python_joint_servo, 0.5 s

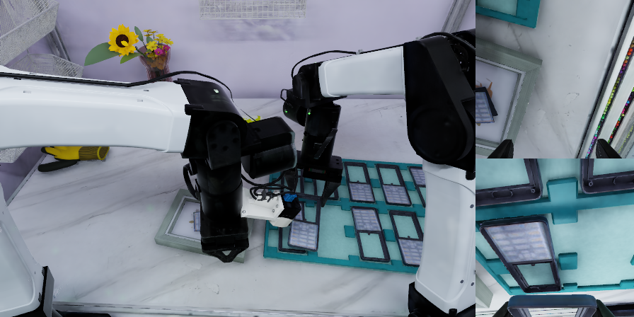R joints 25 112 84 -77 -12 35, 256 -148 73, -34 7 -94, -20 -98 0, 53. L joints -67 100 82 -71 0 15, 125 10 120, 0 -1 -100, -99 -15 0, 60. Camera -148 -32 558, 73 5 -68, 5 -100 -2
right.servo_j([0.436, 1.953, 1.459, -1.353, -0.203, 0.604])
right.gripper.move(0.053)
left.servo_j([-1.161, 1.751, 1.425, -1.241, -0.003, 0.258])
left.gripper.move(0.060)

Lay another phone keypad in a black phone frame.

right.servo_j([0.288, 1.996, 1.397, -1.287, -0.122, 0.350])
right.gripper.move(0.040)
left.servo_j([-1.049, 1.761, 1.376, -1.197, -0.010, -0.029])
